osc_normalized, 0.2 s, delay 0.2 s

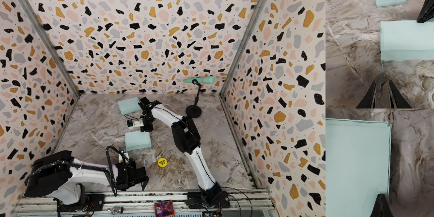R 375 38 56, -3 39 -92, 98 21 6, 0. L 191 114 59, 81 17 -56, 20 -98 -2, 18. Camera -142 -67 858, 66 -3 -75, -2 -100 1

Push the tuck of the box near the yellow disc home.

[-0.001, -0.002, 0.000, 0.000, 0.000, 0.000, 1.00, -0.004, -0.002, 0.001, -0.004, 0.001, 0.002, 0.61]
